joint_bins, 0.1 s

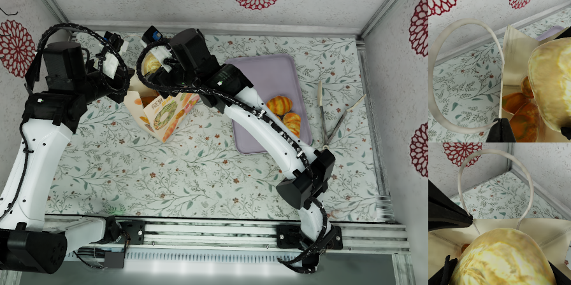R joints 43 125 129 -41 -11 -4, 408 142 285, 45 70 -56, 83 -55 -3, 77. L joints -3 82 76 -35 21 18, 402 222 275, 69 -41 -60, -52 -85 -2, 2. Camera 35 1 874, 29 0 -96, 2 -100 1

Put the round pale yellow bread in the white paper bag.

128 126 123 132 128 128 198 128 128 128 128 128 128 0
